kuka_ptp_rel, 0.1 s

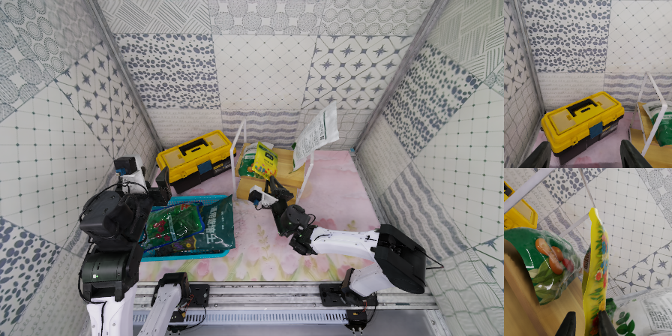R joints 58 85 41 54 45 -62, 318 -18 278, 97 23 10, 5 -58 82, 17. L joints 4 38 74 -40 4 1, 224 312 450, 100 0 -8, 0 -100 1, 60. Camera -114 62 878, 63 -2 -77, -1 -100 2

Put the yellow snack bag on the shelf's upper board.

R: PTP_REL {A1 -0.90, A2 0.35, A3 -0.11, A4 0.48, A5 -0.30, A6 0.13}
R: GRIP(0.0)
L: GRIP(60.2)
